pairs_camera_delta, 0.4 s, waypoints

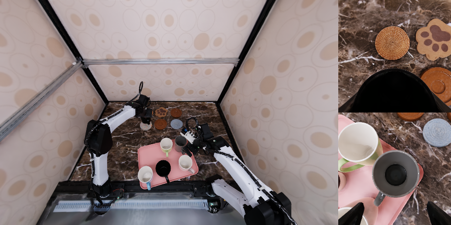R 119 203 688, -41 28 87, 66 -57 50, 95. L -193 14 871, -2 16 99, 100 2 2, 81. Camera 798, 0 -64 -77

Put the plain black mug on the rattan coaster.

R: position x=-1 y=-9 z=-3 rotation rx=+2.3 ry=-0.3 rz=+1.5 grip=+1 | L: position x=+2 y=-24 z=-11 rotation rx=+3.8 ry=+0.9 rz=-0.8 grip=-17
